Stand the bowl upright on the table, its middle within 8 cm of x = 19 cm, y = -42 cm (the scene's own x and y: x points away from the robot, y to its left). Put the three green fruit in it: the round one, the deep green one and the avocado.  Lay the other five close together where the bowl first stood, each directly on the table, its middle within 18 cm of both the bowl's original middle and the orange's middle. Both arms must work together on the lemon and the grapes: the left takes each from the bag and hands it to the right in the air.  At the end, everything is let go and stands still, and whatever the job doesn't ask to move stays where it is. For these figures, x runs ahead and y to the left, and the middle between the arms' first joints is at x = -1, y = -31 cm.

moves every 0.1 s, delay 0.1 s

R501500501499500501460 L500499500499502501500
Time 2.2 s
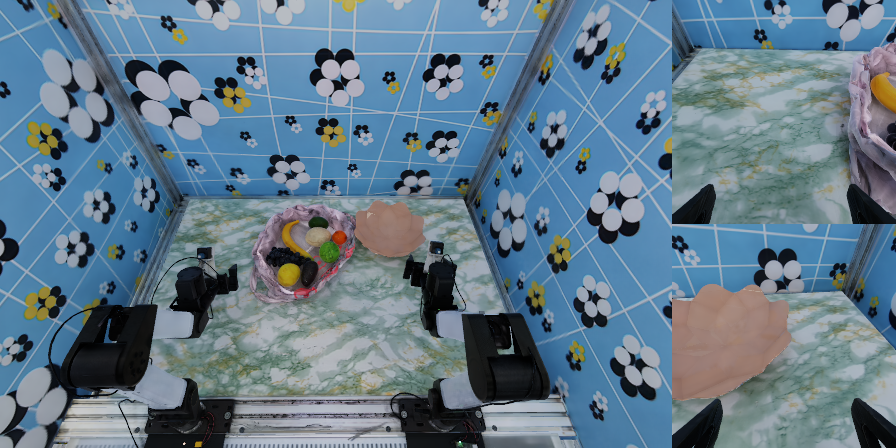C550 R568695382514535593599497486093 L409703379499543590600499502093

R501500502498500502460 L500497500498504502500
R502499504496499505473 L502492500497509505500
R504495507495499508492 L502484502496513508500
R507490510494499511500 L505478505496518511500
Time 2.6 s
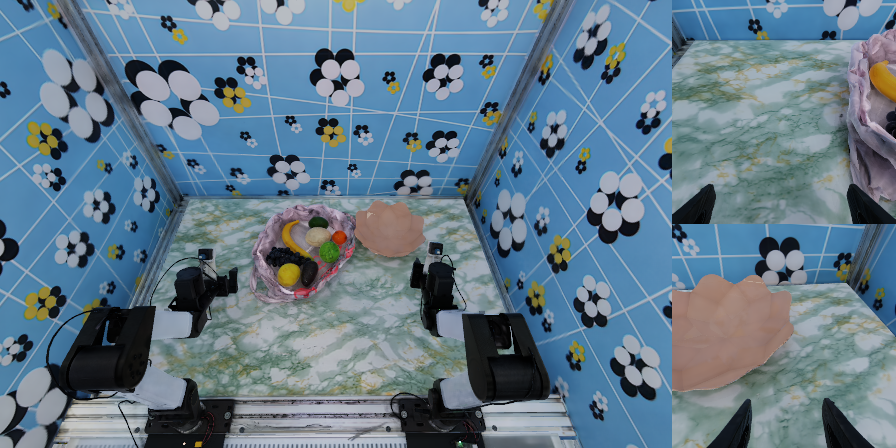C550 R568698382512541590599499487047 L409704378503547588600501496093

R506489511492498513500 L508479505493522512500
R505492510490497515500 L511486502490525513488
R504496508487497516500 L514491499488526514488
R503498506486497517500 L517493498488526514493
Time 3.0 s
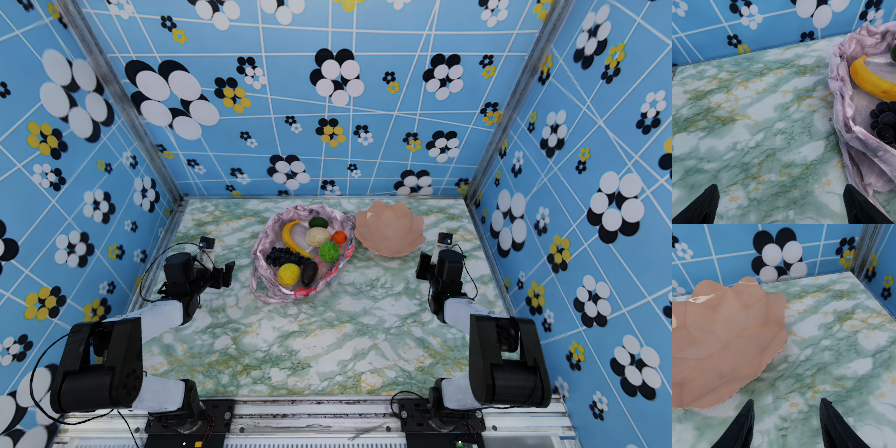C550 R571694386506549587599511487046 L411697382514553584596512476082

R502499506485496517500 L519494497488526513500
R502502505485496517500 L520494498489526513500
R502506504483496518500 L521497499488526513500
R501507503483496518500 L524501499487526513500
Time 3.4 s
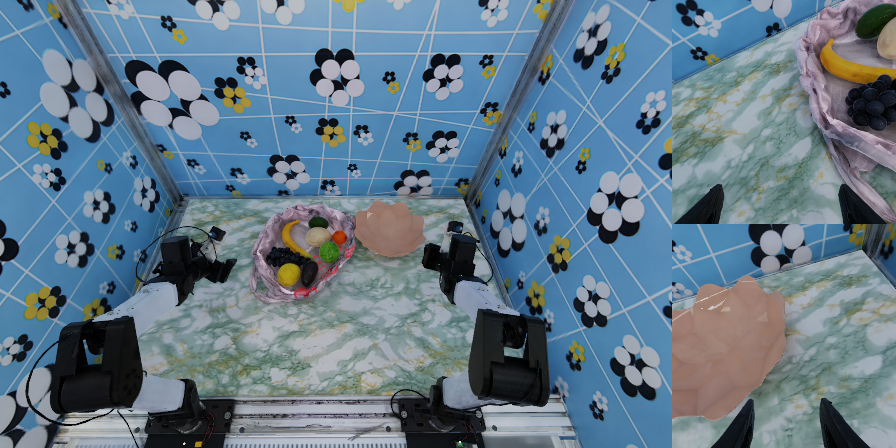C550 R574692389496560580596524487046 L415692384525562574586522453081

R501505503483496518500 L526503498486526513500
R501503503484496518500 L528503497486526513500
R501503503484495518500 L527503497487526513500
R501503503484495519500 L525504497487525513500
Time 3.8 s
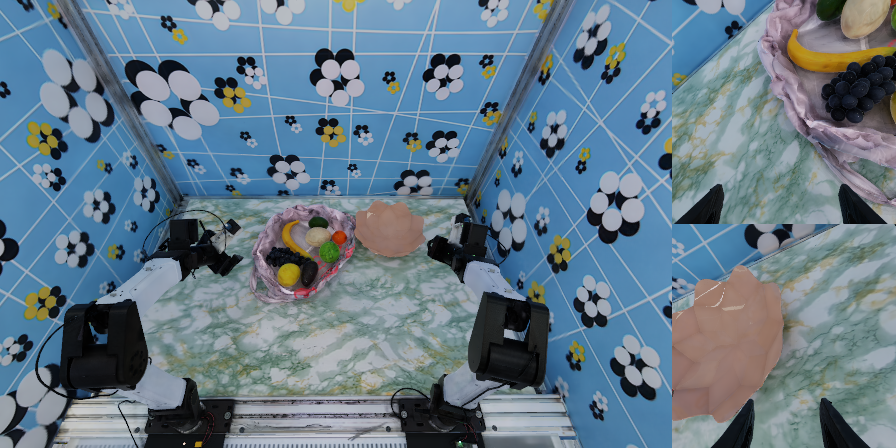C550 R577692392484569571591537484046 L422691388532573560568526432081

R500502502483495519500 L524505496486525513500
R499502501483496519500 L523504495486525513500
R498501500483496519500 L522504495486524513500
R498502499483496519500 L520504493486524514500
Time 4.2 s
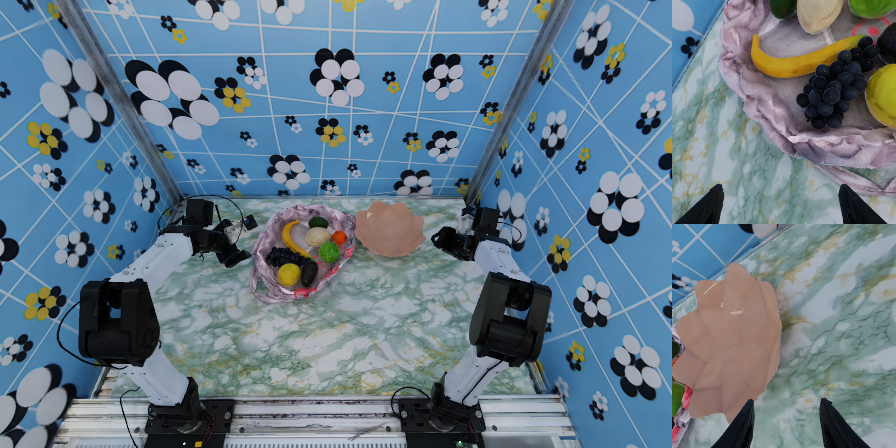C550 R579692396472574561585549480046 L431690391535582545546526415081

R497503498483496520500 L519505493486523515500
R496504496483495520500 L519505492485523515500
R494504495483495520500 L519506492485523515500
R493503494483495520500 L517507490484523515500
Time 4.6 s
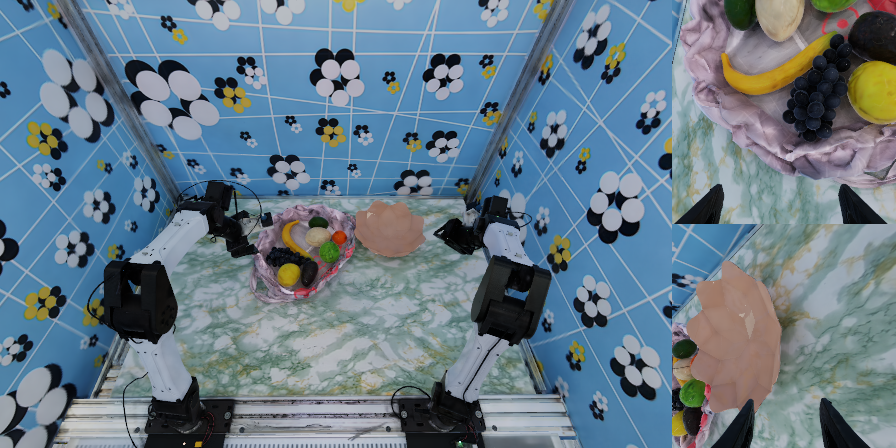C550 R581693400459577550577558474046 L439689395533590530522524405081

R492502493484495520500 L514509488484523515500
R491501490487495516500 L506509484486517512500
R490501489488496514500 L503511482486516512500
R489501490489496514500 L502510482486516512500
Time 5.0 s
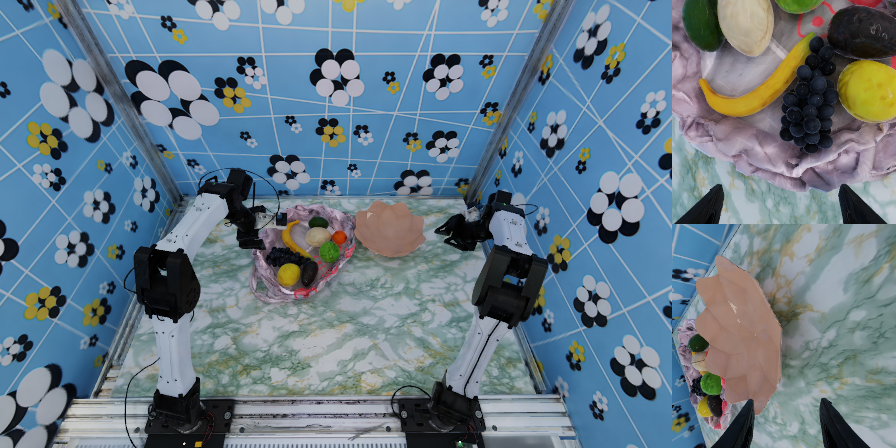C550 R581694401448576540570564468046 L444690396527595516501517401081

R491500493492497512500 L501508486488513510500
R491502494494497510500 L502510484489509507500
R491503493495498508500 L499512481490505505500
R492501497497498506500 L499511485492503504500
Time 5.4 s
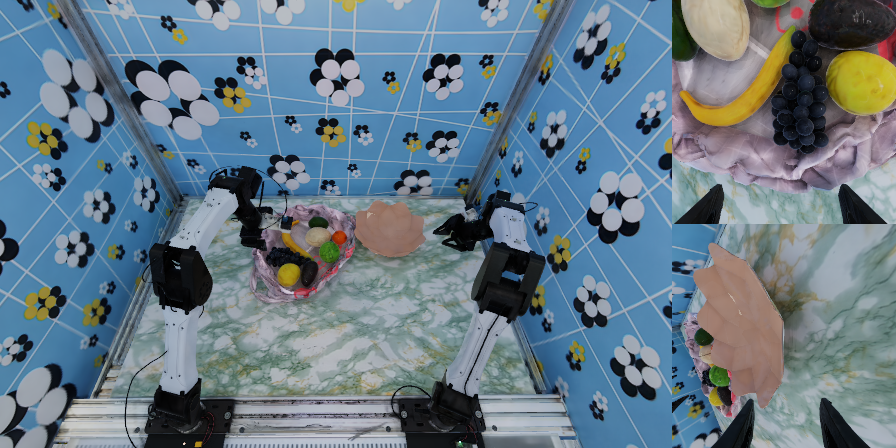C550 R580695401443575535566566465046 L446692397522597510490512401081

R493502499497498505500 L501512489494502503500
R492502500497498505500 L503514490494502503500
R492502499497498505500 L503514490494502502500
R493501497497499505500 L501513490493501502500
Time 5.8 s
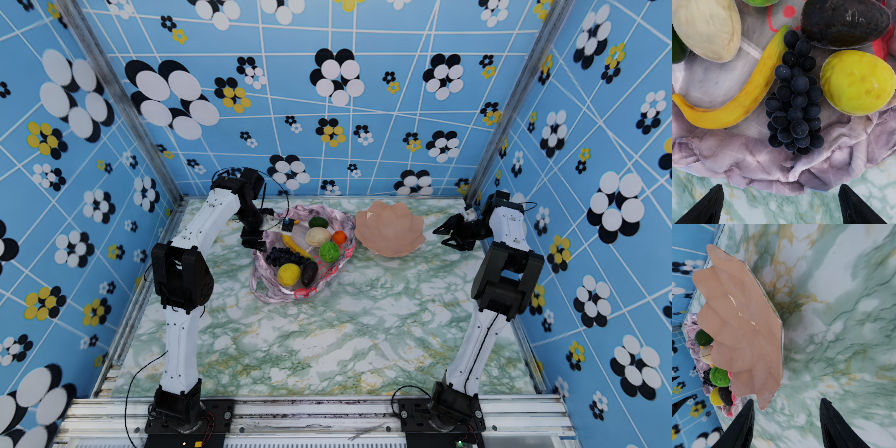C550 R580695402443575535566567465046 L447692396521597509488512401081

R494500496497499505500 L499512490493501502500
R494499496498499505500 L498510490494501502500
R493499496498499505500 L498508491494501502500
R493500496498499505500 L498506491495500501500
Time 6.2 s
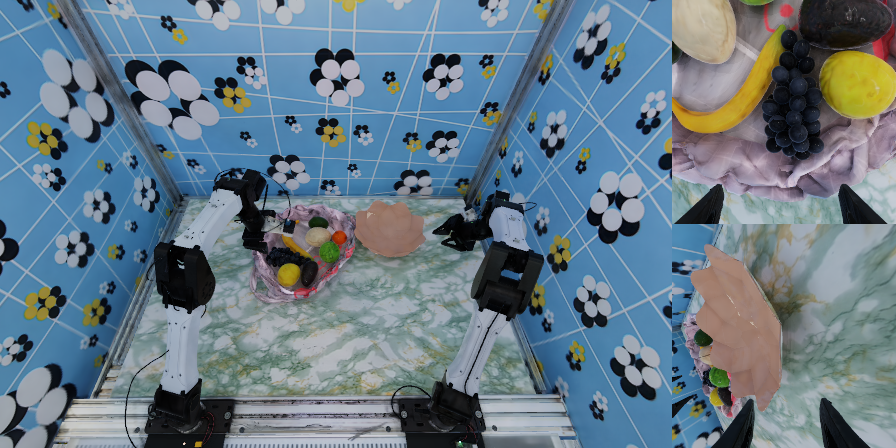C550 R580695402443574535566567465046 L447694396520598508488511401081

R494500497498499504500 L499506492495500501500
R496500497498499503500 L499504493496500501500
R498500499 L499503494497500501500
L500501497
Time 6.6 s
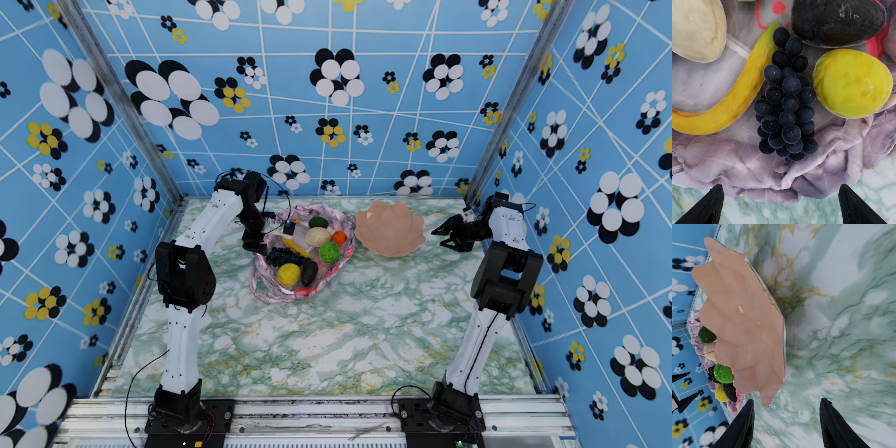C550 R579696401440573533563568464046 L446695394519598504487507401081

hold
hold
hold
hold
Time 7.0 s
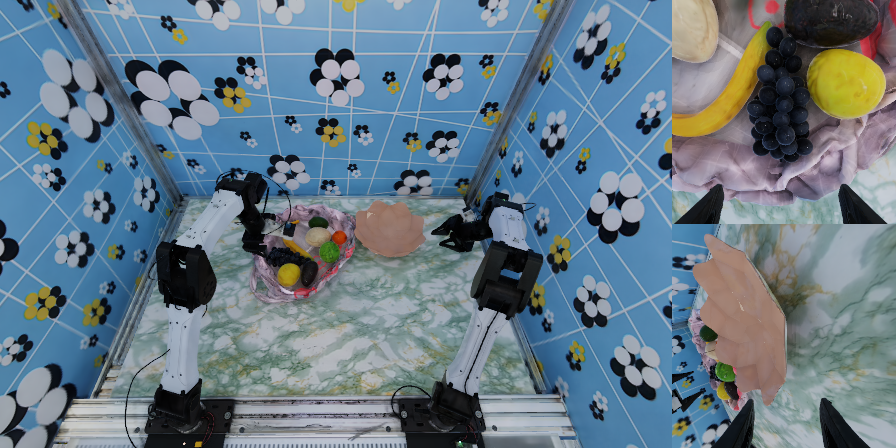C550 R579695401439573532563569464046 L446695394519598503487505401081

hold
hold
hold
hold
hold
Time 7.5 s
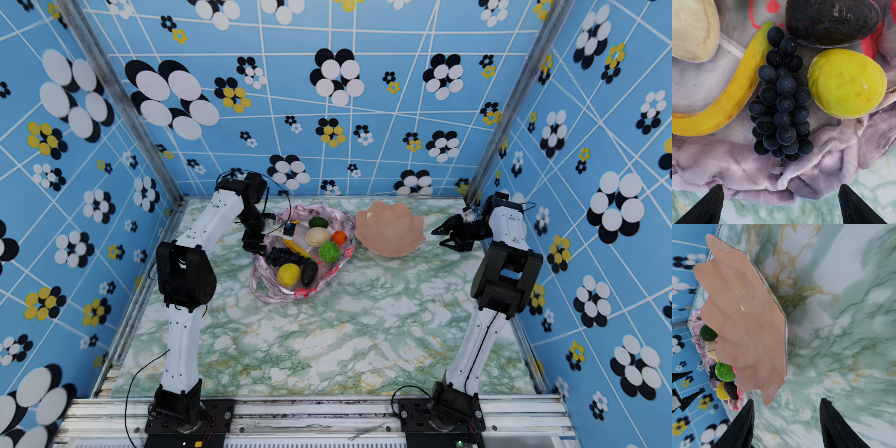C550 R579695401439573532563569464046 L446695394519598503487506401081

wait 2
R496504502 L501506500
R493508504 L503512501
R485518508 L506526501
R478527510 L508538501
R475534512 L509544503
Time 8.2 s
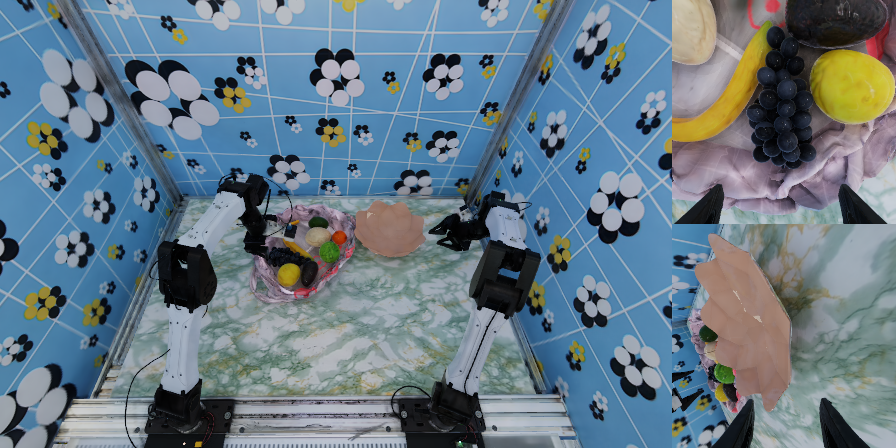C550 R575698402439572532564569466046 L448701393519598502486504401081

R477534514 L509543506
R483530515 L508538508503498499500
R487526514500503499500 L507534507502498499500
R495518510500503499500 L504521507502498499500
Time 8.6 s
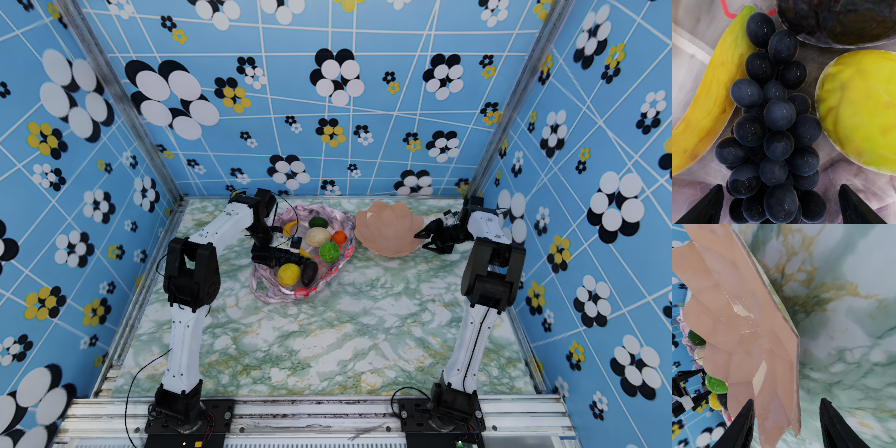C550 R567707406438572531563570466046 L450713394519598502486504401081

R499512505500503498500 L502512505
R502508501499503498500 L501506502
R503506500499503498500 L500505499
R503505499499502498500 L499505498
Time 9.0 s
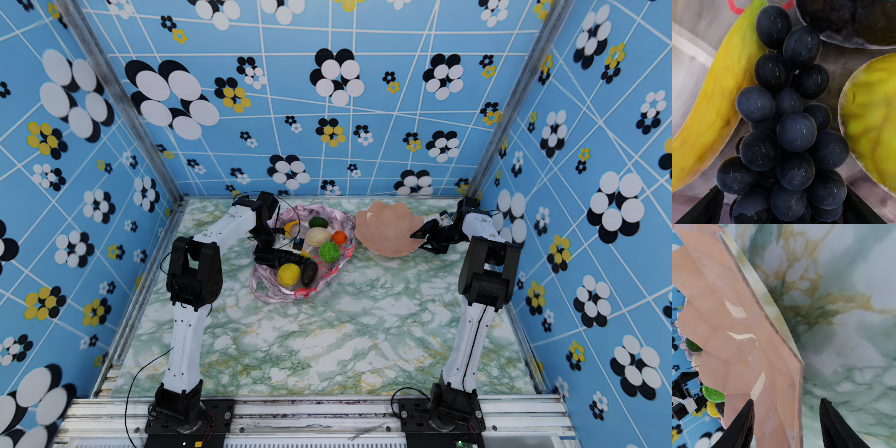C550 R566709408438571532563570466046 L451715395519598504486506401081

R503505499499502498500 L499505497
R503504498 L499503498
R502502499
R502499500500501499460 L500499500501500500460
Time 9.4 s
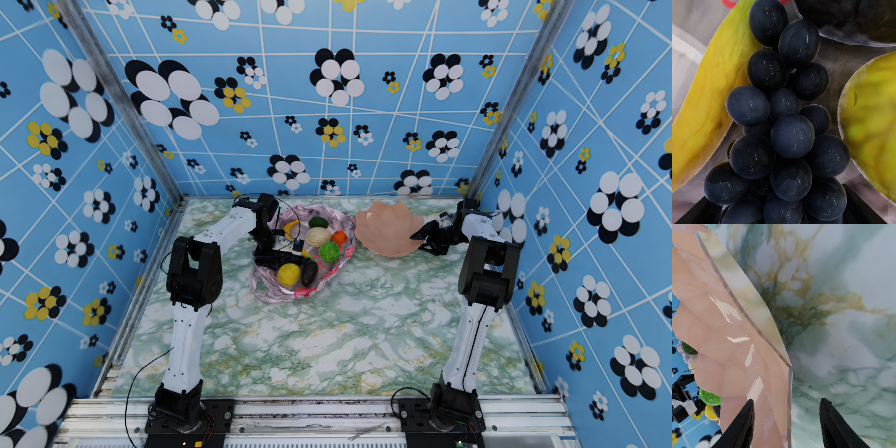C550 R566711407439573532563569464046 L451716395519598503487506401081

R501497501501500499460 L500500500501500500460
R500497501501500500475 L500499500501500500460
R500496500 L500498499500500500460
R500496500 L500499499500500500460
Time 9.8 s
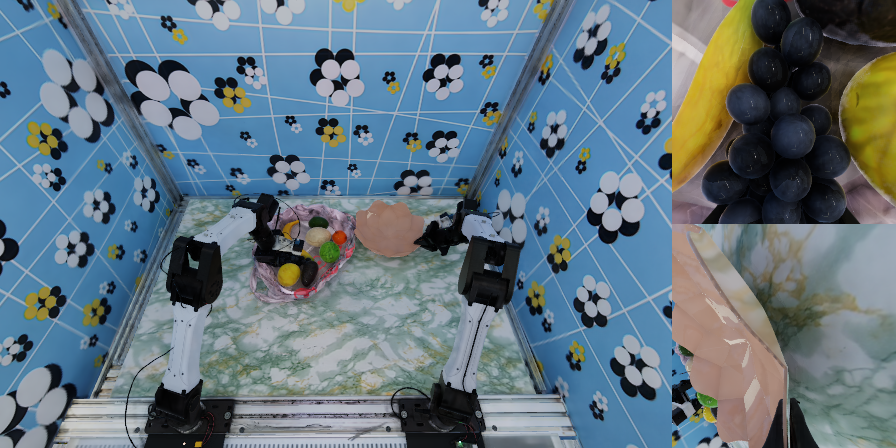C550 R566711407439573532563568464003 L451717395519598503487506401056

R500497501 L500499499500500500460
R500497500 L500494500
R500497500 L500490499
R500492500 L500476499
R499487500 L500463499
R499476500 L500448500
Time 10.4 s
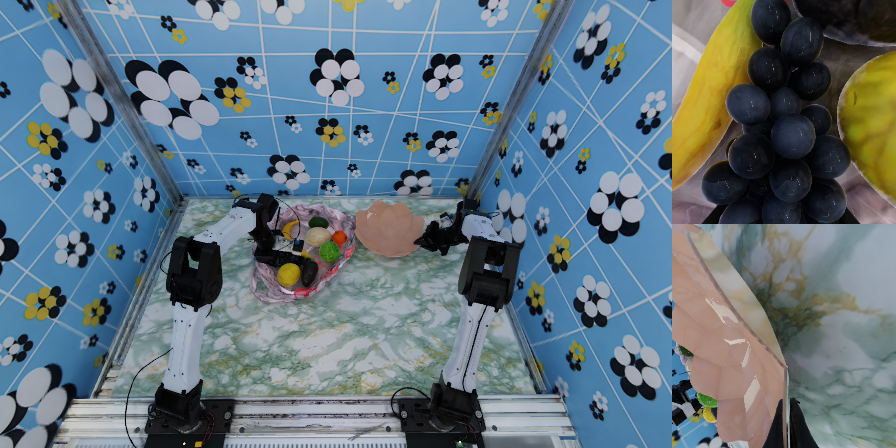C550 R566711407439573532563568464003 L450715394519598502487504401056

R499465500 L501437502
R499466501 L500446499
R499470503503500500498 L499461494
R499478502 L498476491497500500460
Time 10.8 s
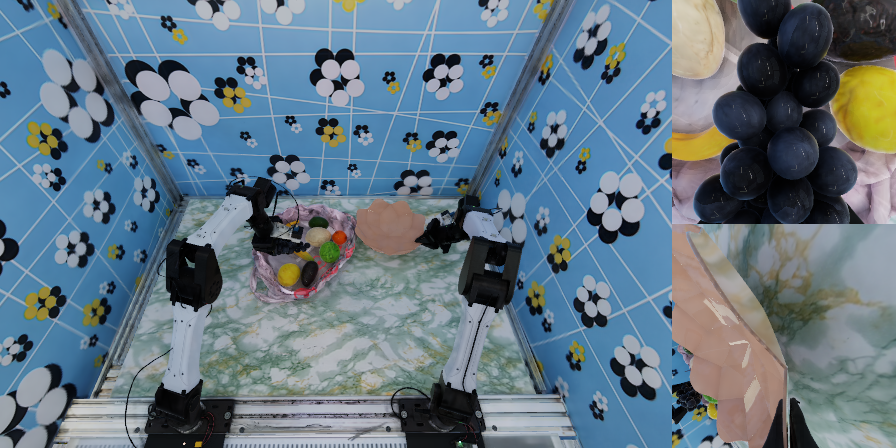C550 R566706407440574531564567463003 L451701397519598505488508401062

R499484502 L498480492498500500460
R499485502 L500479497500500500460
R499485503 L500480498500500499460
R499486504503500501498 L500480500
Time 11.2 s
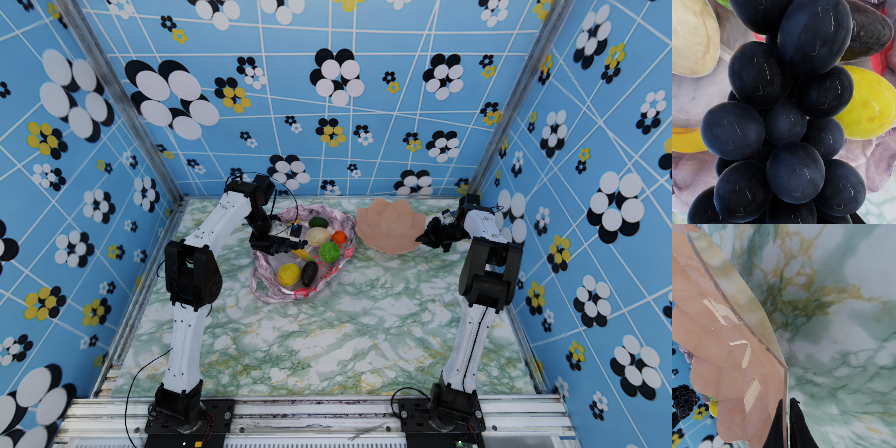C550 R566705406440574531564567462003 L451697395519598503488506401057

R499488503 L500486499500500499460
R499492502 L500491499500500500460
R498497500 L500494499500500500460
L501494500
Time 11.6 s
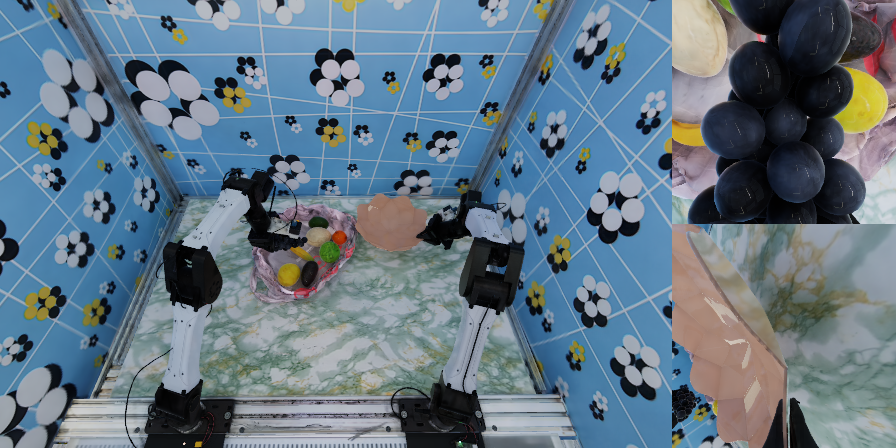C550 R567702407441574532564567464003 L451695395519598503488506401056

R498500500 L501494501
L501494501
L501495501
L501498501
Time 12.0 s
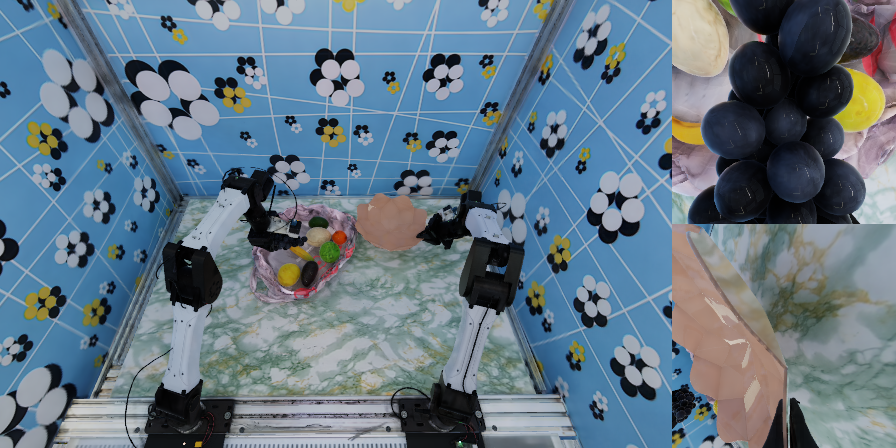C550 R566702407440573532564568464003 L451693395519598504488507401056

hold
hold
hold
hold
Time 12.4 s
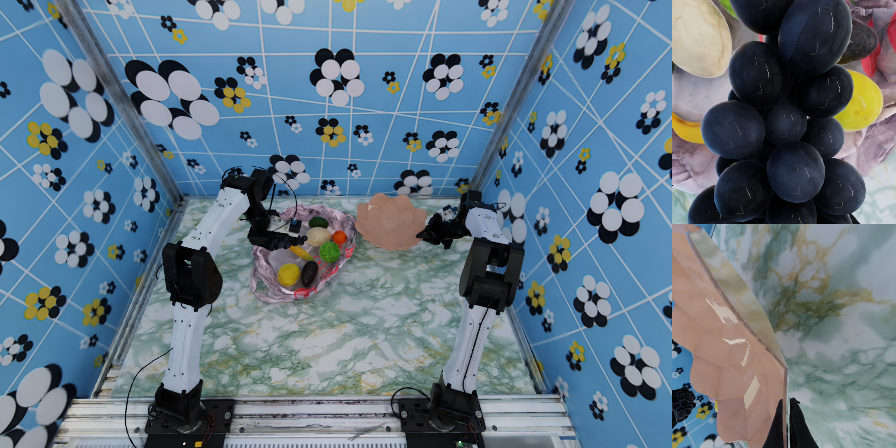C550 R566702407440573533563568464003 L451693395519598504488507401056

L500502500
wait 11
R500501494500499500498
R500501488500498500498
R499501475499496500498
R498498464500494499498
R498493458502493499498
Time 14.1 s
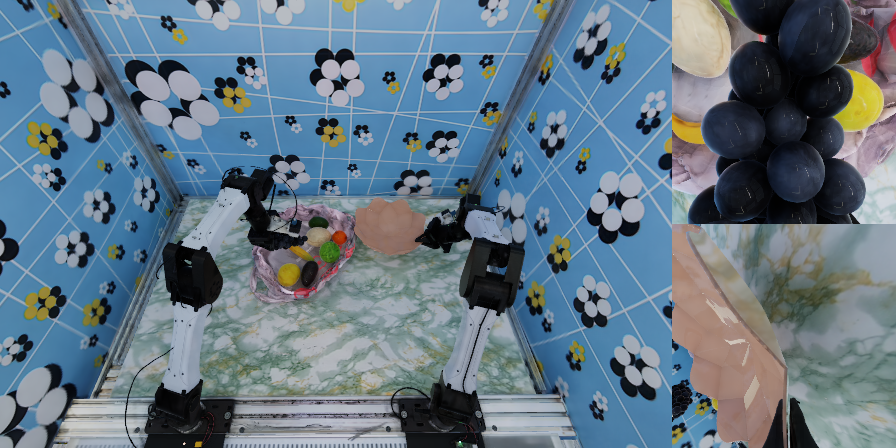C550 R565704401439574528564568464003 L451693395519598504488506401056

R498491456503493499498
R496493457503492500498
R493496457502492500498
R490499456501492500498
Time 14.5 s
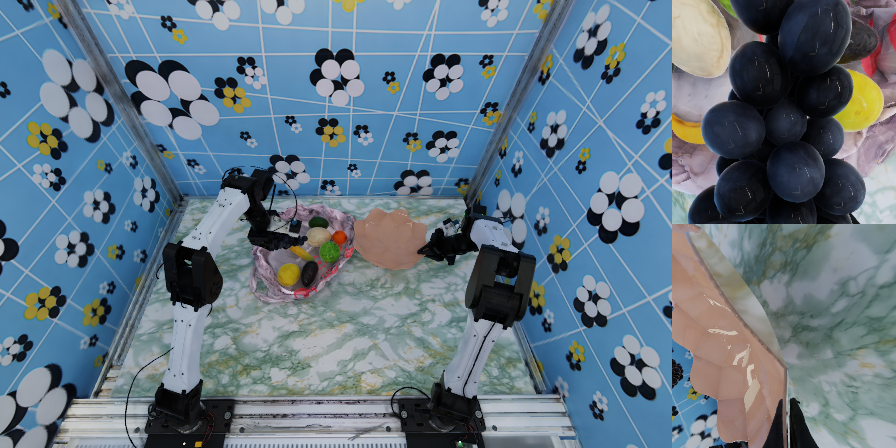C550 R564701388437573526567568469003 L451693395519598504488506401056

R488500455501492500498
R486499456501492501498
R486499457501492501498
R484501457500493501498
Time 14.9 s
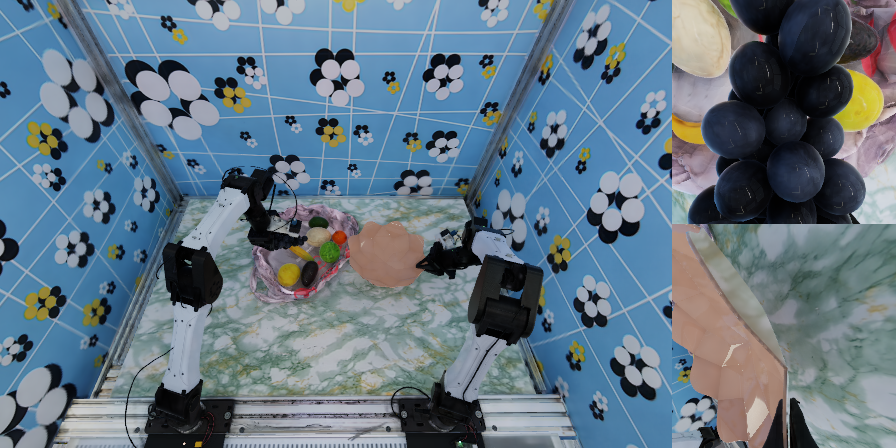C550 R560701375436573523569568475003 L451693395519598504488506401056

R482502457500493501498
R480502458500493501498
R478503459500493501498
R476503460499493501498
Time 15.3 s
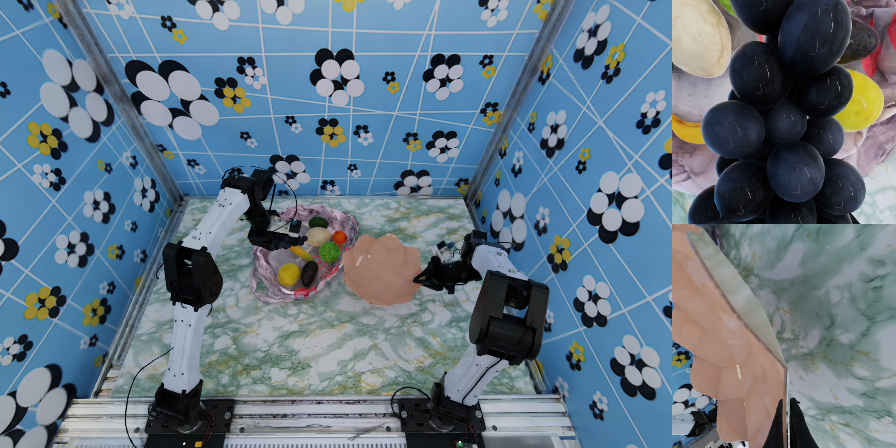C550 R555701362435573520570568478003 L451693395519598504488506401056

R475504460499492501498
R475504461499492501498
R476505460499493501498
R475506459498493501498
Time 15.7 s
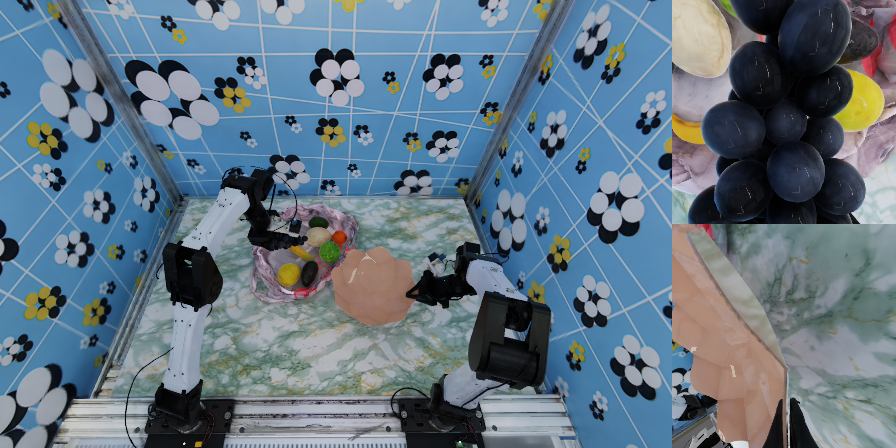C550 R548700350434573516571568484003 L451693395519598504488507401056

R476506460498493501498
R476506460498494501498
R477506460497495501498
R484505471496497501498
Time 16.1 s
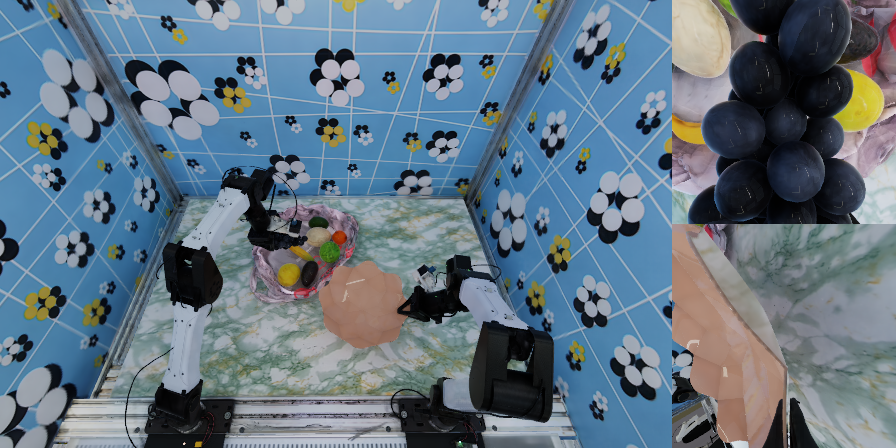C550 R540701338433573511573568491003 L451693395519598504488506401056

R487509476496497501498
R488513477495497501498
R488515475494497501498
R490515481495498501498
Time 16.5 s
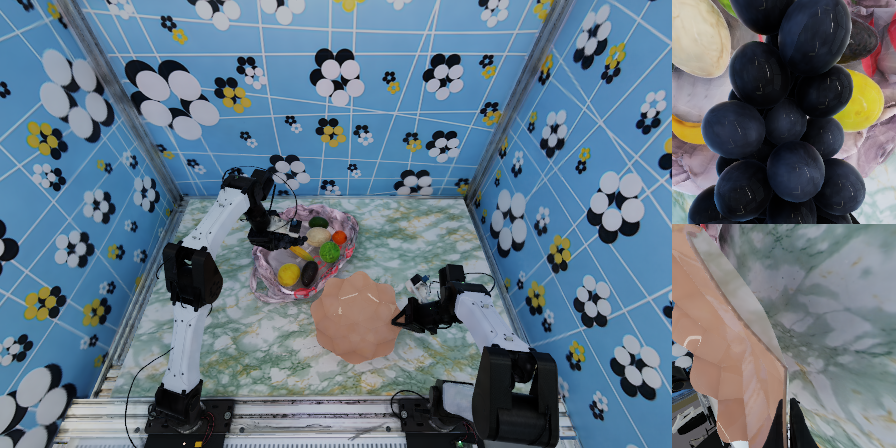C550 R536702332432573508573568493003 L451693395519598504488506401056

R494516488497500500498
R496517490497501500498
R497514492497501500498
R499513495
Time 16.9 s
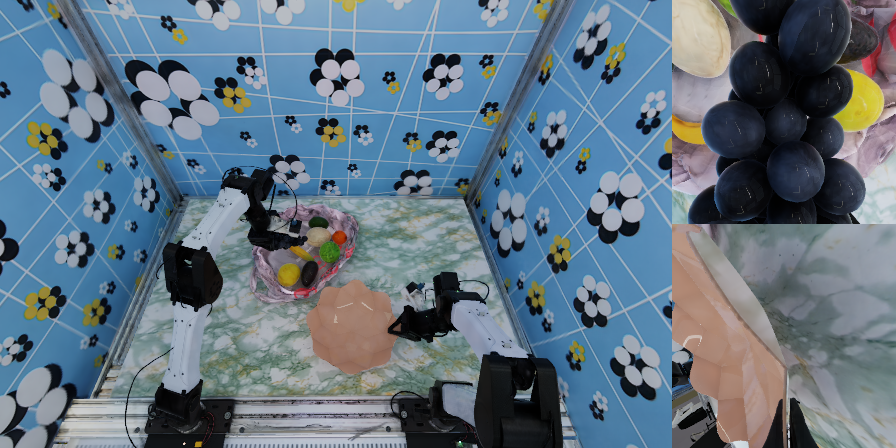C550 R534705329432573507572569493003 L451693395519598504488506401056

R499513496
R499515495497500500498
R499517494496500500498
R499516494496500500498
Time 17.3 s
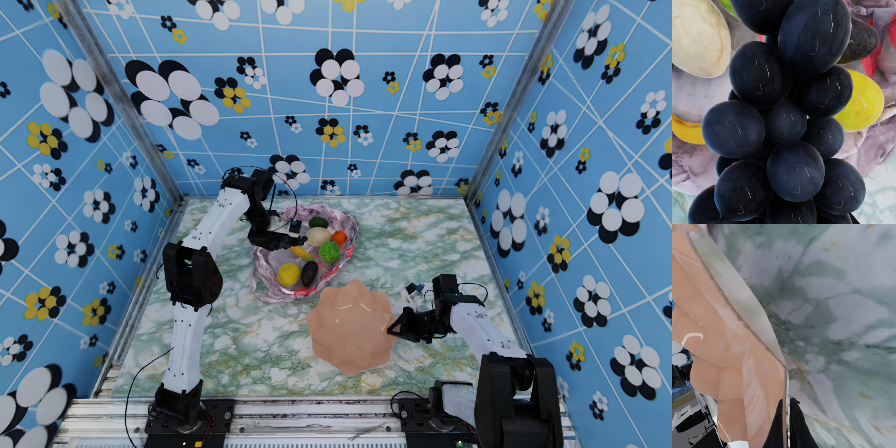C550 R534707330432573509573569494003 L451693395519598504488506401056

R499513494496500500498
R499510494496500500498
R500508493496500500498
R499509492495499500498
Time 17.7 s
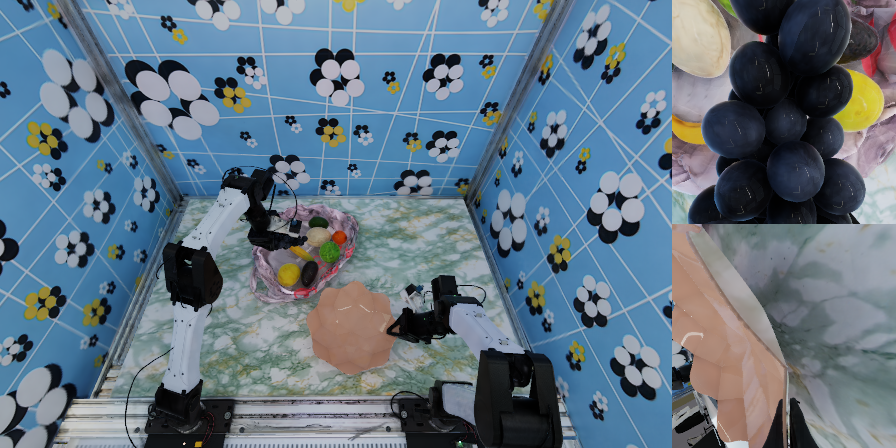C550 R534708330432573509573569494003 L451693395519598504488506401056

R499509492495499500498
R500507493496500500498
R500504495
R500501498
